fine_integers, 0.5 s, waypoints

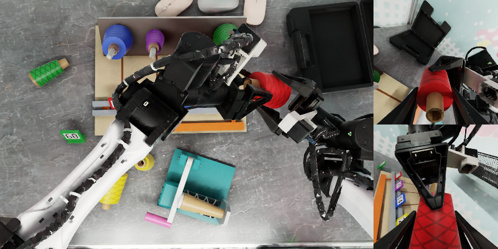R 401 -183 185, 56 83 0, 66 -45 60, 67. L 401 -155 203, 13 -90 -41, -74 -36 56, 58. Camera 278 -4 719, 10 -3 -99, 0 -100 3
40102,-18284,18520,-14274,-14971,-20388,6713,40099,-15533,20326,19116,-7685,6680,5772

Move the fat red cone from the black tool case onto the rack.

40112,-18285,18525,-14268,-14975,-20406,8366,40106,-15533,20322,19121,-7683,6684,1676
